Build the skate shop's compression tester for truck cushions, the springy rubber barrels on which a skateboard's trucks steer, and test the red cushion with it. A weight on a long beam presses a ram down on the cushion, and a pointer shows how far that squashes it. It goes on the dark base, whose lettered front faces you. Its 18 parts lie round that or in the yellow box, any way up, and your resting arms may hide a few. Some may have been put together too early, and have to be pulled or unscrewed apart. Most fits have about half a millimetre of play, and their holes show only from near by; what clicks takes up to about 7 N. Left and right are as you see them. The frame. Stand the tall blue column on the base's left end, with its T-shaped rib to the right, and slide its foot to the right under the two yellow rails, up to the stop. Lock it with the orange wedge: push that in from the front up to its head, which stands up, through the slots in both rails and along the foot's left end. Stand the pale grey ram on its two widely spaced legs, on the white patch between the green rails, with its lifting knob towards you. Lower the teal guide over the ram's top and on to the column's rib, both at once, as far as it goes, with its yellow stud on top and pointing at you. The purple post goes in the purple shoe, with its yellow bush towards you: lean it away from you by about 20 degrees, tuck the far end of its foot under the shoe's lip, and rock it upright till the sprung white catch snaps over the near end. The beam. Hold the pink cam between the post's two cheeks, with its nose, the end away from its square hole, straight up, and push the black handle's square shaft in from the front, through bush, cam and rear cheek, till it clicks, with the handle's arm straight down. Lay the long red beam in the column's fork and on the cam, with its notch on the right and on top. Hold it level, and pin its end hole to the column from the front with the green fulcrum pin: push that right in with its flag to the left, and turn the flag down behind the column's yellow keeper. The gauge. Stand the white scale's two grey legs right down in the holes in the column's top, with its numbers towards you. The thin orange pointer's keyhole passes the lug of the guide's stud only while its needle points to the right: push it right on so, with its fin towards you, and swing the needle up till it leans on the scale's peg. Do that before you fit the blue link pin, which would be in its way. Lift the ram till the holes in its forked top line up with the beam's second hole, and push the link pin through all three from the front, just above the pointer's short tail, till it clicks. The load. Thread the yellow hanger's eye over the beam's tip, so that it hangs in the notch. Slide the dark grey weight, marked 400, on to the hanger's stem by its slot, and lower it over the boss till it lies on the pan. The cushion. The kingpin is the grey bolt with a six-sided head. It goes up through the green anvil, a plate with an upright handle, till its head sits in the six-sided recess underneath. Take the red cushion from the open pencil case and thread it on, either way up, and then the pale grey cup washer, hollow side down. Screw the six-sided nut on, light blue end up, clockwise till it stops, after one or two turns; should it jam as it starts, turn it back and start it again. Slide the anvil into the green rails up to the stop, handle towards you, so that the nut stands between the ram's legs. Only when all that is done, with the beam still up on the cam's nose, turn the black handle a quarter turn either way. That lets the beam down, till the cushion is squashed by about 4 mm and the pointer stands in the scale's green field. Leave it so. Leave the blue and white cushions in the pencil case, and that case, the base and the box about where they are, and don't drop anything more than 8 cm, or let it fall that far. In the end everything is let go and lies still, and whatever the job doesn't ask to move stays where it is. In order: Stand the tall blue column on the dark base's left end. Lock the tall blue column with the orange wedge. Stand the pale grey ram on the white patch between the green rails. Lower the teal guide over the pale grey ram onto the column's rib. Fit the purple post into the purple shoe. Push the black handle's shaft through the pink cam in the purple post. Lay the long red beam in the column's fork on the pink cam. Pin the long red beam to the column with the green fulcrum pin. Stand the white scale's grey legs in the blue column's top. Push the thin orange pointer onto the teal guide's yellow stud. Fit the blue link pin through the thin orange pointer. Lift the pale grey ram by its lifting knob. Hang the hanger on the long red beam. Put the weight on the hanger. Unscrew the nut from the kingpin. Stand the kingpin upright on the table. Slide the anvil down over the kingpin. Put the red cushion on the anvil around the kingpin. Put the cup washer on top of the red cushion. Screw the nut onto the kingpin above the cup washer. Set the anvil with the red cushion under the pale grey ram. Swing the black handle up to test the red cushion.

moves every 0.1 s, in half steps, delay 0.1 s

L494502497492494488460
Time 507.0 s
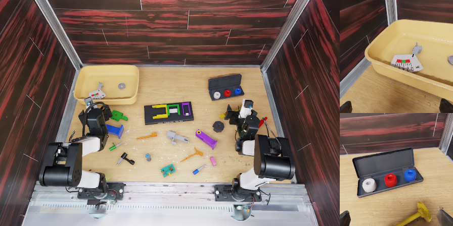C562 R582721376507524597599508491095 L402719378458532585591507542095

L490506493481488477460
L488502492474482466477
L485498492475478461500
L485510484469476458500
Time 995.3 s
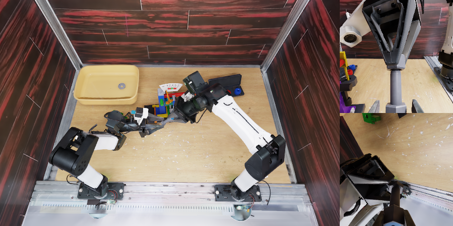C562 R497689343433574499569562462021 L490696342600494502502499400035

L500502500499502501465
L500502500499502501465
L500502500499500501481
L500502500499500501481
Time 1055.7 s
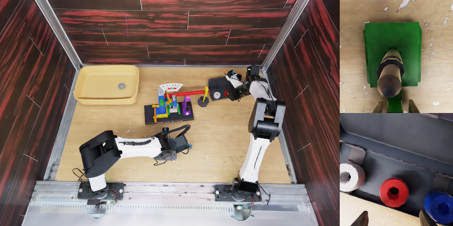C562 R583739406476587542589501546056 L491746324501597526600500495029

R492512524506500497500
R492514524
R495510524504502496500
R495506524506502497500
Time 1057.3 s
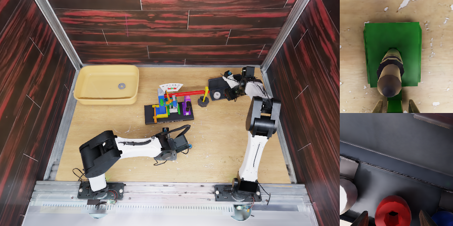C562 R581745411478587544589500546056 L491746324501597526600500495029

hold
hold
hold
R500500500500498500460
R500500500500498500460
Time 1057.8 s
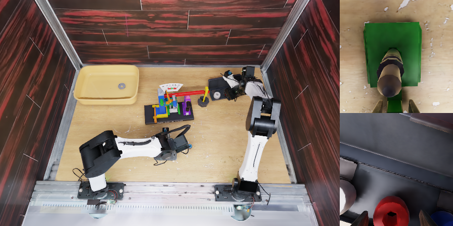C562 R581744411478587544589499546056 L491746324501597526600500495029

R500500500500498500464
R499500499500500500466
R499500499500500500466
R499500499500500500466
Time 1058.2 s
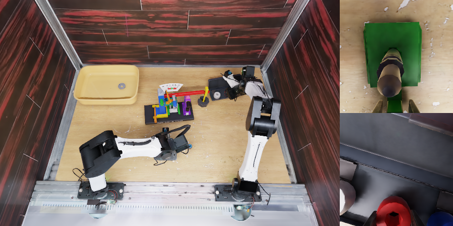C562 R581744411478587545589499546036 L491746324501597526600500495029

R499474499 L499476493
R499446499 L499452487
R491414490500498500490 L489420502
R480390481501496501490 L475404517
R461366460501492501490 L456400538501498504532
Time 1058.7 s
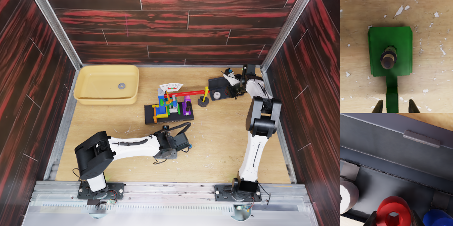C562 R581740411478587543589500546036 L492738324504596527600497495029

R443342450503490500490 L438402554501500507532
R453372461506492500490 L447440537500502511517
R450376454503490500490 L445444540500504511500
R449386444500492500490 L443440547500506511500
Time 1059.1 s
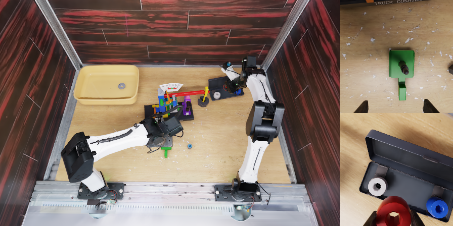C562 R574724407476587544587499549036 L487723332505595529600495499060

R438378429497490500490 L433428569501506510500
R425362422500488500490 L429420585503506506500
R429366426501490501490 L435440574503510506500
R441386430501492501490 L444462563500512506500
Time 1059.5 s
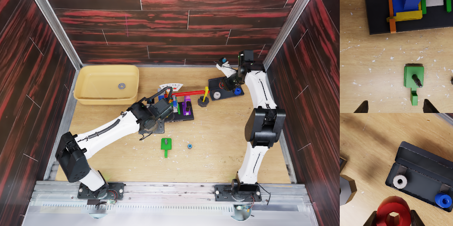C562 R564707400473587541583499556036 L476710345502595532600498500060

R450410431499494501490 L451476553497512506500
R467440443 L470486538497512503500
R464442443497496500490 L473492544499510501500
R459436440500496500490 L471502551499510501500
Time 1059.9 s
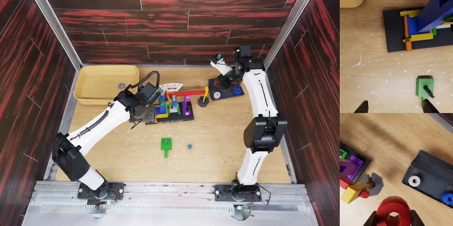C562 R555696393471587540580500560036 L468704354501594534600499498060

R449426436500494500490 L463504566500508503500
R458430446 L475508556499508501500
R458434443504496502490 L481518559499508501500
R456446437503496500490 L480522564500510500500
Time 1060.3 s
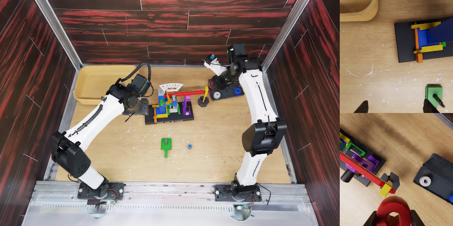C562 R547689386469587537577500564036 L461702362500594534600501497060

R446448430500494500490 L473524580503508497500
R457458439 L482520566503506497500
R459470437500496500490 L485524566504508496500
R456474437501496501490 L484528572504508496500
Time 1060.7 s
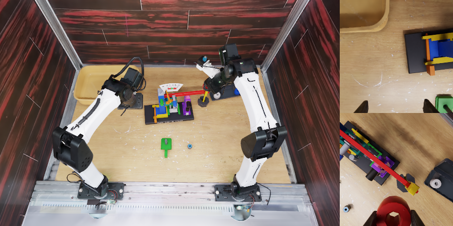C562 R538684379467587535573500568036 L455704370500594534600502497060

R446476430503494500490 L475534585506508497500
R456476443503494500490 L483530573506506497500
R457488447504496502490 L486532570507508496500
R458502449501498501490 L486534573506508495500
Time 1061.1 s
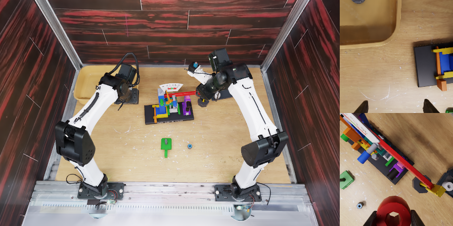C562 R528683370465588533569500573036 L449707379499594535600502496060

R450510440501496501490 L477540584507506496500
R458498454506496503490 L483536573506506495500
R459502459508498503490 L484538569507506496500
R459510462508498503490 L484538574507508496500
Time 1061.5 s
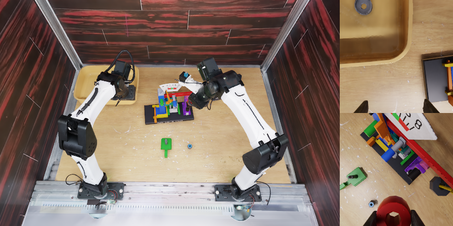C562 R521686362464589529565502576036 L445712387500593536600502496060

R452522454508498503490 L477544587509506495500
R460512466507498505490 L480540573507506496500
R464514470508500506490 L480544570507506496500
R463518474511500506490 L483542573507506496500
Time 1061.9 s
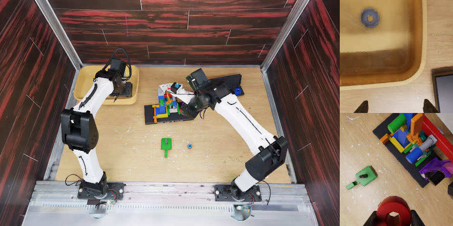C562 R512693355463589526561502579036 L439717396500593538600502495060

R458532463510498505490 L478546585509506495500
R462520470508498506490 L480542570507504496500
R464522476508500506490 L479546568507506496500
R465526480510500507490 L479546571507506496500
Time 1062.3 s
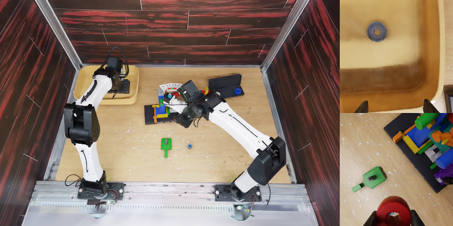C562 R506700349463590524558502582036 L435721404500592539600502495060

R460540471508498506490 L475550585509506495500
R466526477508498506490 L479546568507504496500
R465524480510500507490 L477548567504504496500
R464530484511500509490 L479548568504506496500
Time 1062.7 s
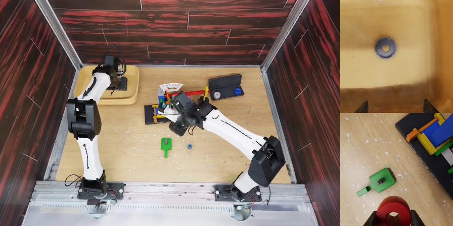C562 R500708343462590523555502584036 L430727414501591541600502494060

R461546476510500507490 L475550580507506496500
R470534482507500507490 L476552560504506496500
R473526492508502509490 L487544536502504496500
R476524500507502507490 L499530523502504496500
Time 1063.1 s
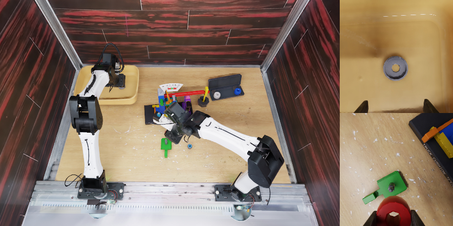C562 R495716338461589522552502585036 L427731422501590543600502494060

R480532496505502506490 L506520519504504496500
R485528495 L505520517503504497500
R492526500 L505522514502504496500
R496520504504504502490 L505524514
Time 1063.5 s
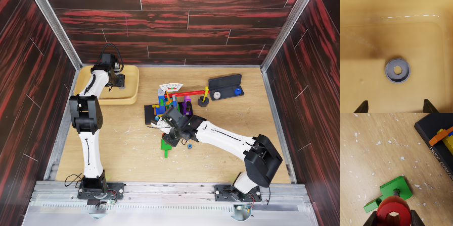C562 R492721337458588523551502586036 L426732423501590543600502493060

R498520504 L505522514
R501516501 L501516510
R501516501 L500504506
R501518501 L498496504
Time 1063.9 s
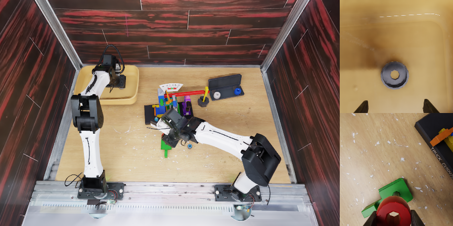C562 R491723337458588524552501586036 L427735424503590543600500492060

R503522500 L497494503
R504522499 L497496500
R503514500
R501508501
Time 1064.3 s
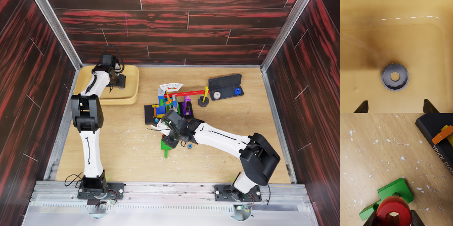C562 R491725337458588524552501586036 L427735425504590544600500491060

R501506501
R503506500
R504506499
R504506499
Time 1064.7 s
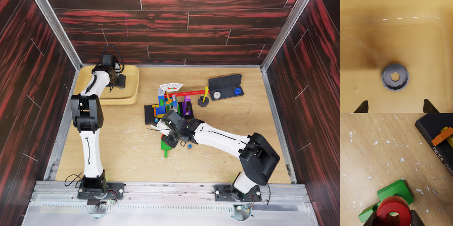C562 R491726338458587525552501586036 L427735425504590544600500492060

R504504499
hold
hold
hold
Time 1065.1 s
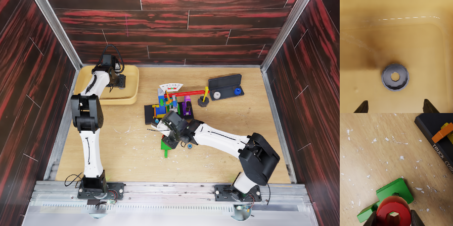C562 R491727338459588525553500585036 L427735425504590544600500492060

hold
hold
hold
hold
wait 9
